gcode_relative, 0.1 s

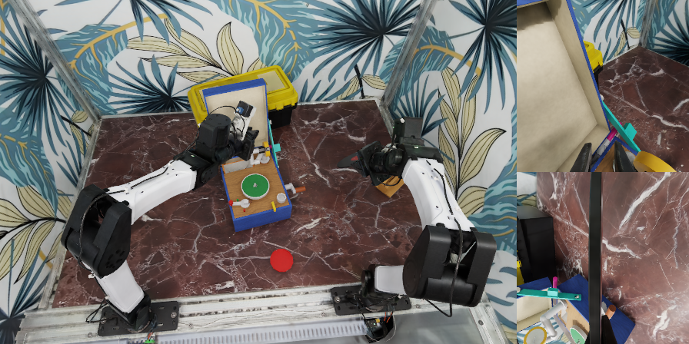R 328 -308 172, 54 32 -78, -69 -36 -63, 3. L 429 -25 224, 71 -59 -38, -64 -77 -2, 22. Camera -139 -7 882, 55 -3 -84, -8 -100 -1

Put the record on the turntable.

T1 G91 G1 X-11.1 Y21.4 Z11.1 A6.2 B-1.1 C2.5 S0.0
T2 G91 G1 X-7.1 Y-5.1 Z6.4 A0.0 B-3.9 C-5.1 S22.0
